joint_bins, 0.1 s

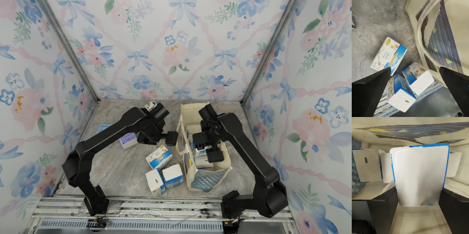R joints 28 79 84 -83 3 -72, 234 -197 232, 22 5 -97, 96 15 22, 52. L joints -47 99 100 -73 11 -36, 234 10 223, 7 -35 -93, -23 -92 33, 86. Camera -126 -51 867, 63 1 -77, 3 -100 1

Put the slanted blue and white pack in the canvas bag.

127 131 128 128 127 127 33 128 131 128 127 126 135 254
